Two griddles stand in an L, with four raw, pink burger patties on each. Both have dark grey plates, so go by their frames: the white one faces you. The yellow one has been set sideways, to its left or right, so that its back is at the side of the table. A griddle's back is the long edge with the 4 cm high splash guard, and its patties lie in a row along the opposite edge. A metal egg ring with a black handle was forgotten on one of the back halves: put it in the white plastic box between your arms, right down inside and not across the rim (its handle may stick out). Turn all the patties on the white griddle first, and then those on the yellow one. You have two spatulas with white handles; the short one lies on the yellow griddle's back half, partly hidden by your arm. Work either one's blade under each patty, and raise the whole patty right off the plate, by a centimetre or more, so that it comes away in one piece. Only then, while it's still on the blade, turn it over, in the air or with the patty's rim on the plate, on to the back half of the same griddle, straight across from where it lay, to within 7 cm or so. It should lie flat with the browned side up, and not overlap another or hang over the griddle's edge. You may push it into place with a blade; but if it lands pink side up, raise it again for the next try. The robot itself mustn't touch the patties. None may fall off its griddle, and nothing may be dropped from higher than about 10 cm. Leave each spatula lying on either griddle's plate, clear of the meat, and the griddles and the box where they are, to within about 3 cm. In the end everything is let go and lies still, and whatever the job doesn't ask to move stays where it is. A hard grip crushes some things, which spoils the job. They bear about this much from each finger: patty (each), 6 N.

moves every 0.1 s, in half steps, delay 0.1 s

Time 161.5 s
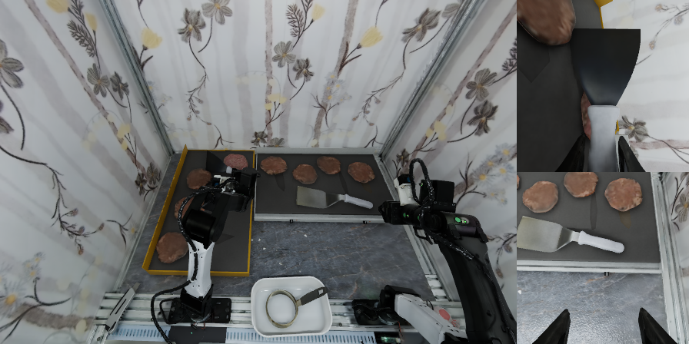C549 R608660351501577564600500499062 L470692419462533586517411541030

L476468499488490503490
L478442503498492500490
L482414507508492498490
L482418505514492495490
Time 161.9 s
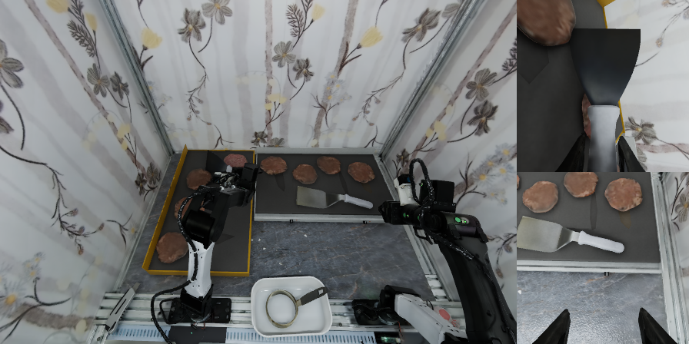C549 R608660351501577564600500499062 L470692420460539583518415549030

L484420505518494495490
L484428503518494495490
L486432505518496497490
L488434505518496495490
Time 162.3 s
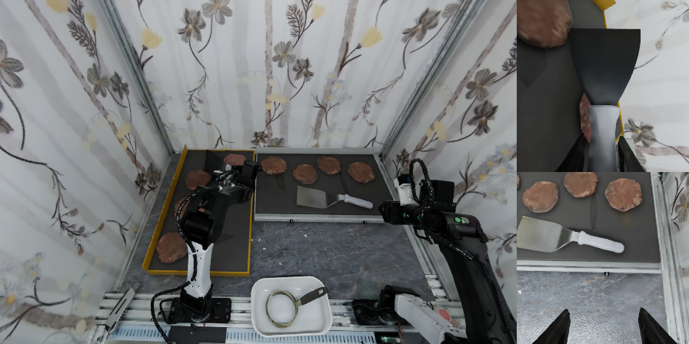C549 R608660351501577564600500499062 L469690420459540582518415550030

L488432507520496495490
L490438507518496495490
L494454506516498497490
L500478506510500499490
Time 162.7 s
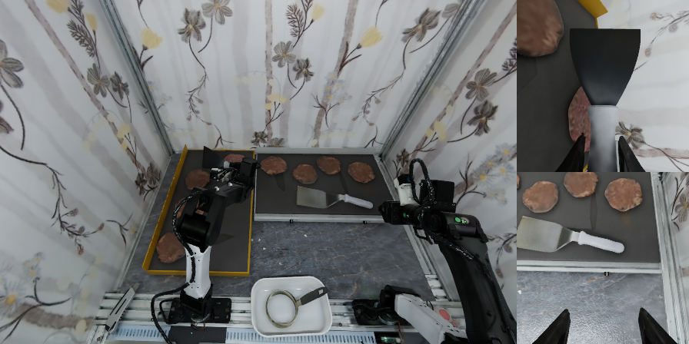C549 R608660351501577564600500499062 L467682421458535584515411544030

L502496504
L502506500
L502510500
L502512498
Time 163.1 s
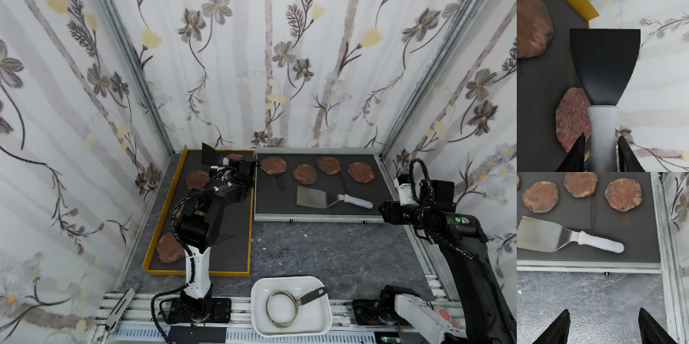C549 R608660351501577564600500499062 L468680422458532585515410541030

L502512498
L502514498
L502514498
L502512498
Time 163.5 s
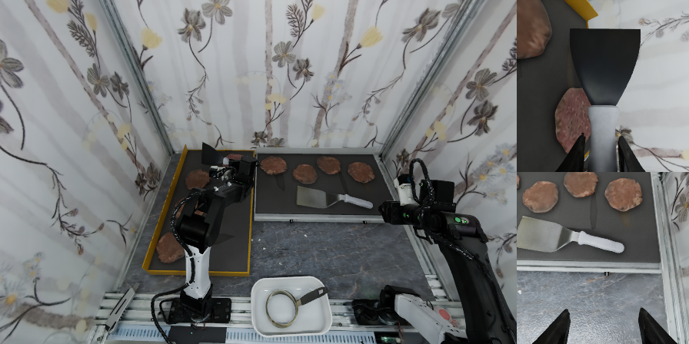C549 R608660351501577564600500499062 L468680422458532585515410541030

L502512498
L502512498
L504516508496498498490
L507520518494496498490
L511524527496496498490
L516524535500496496490
L513530525
L509532518
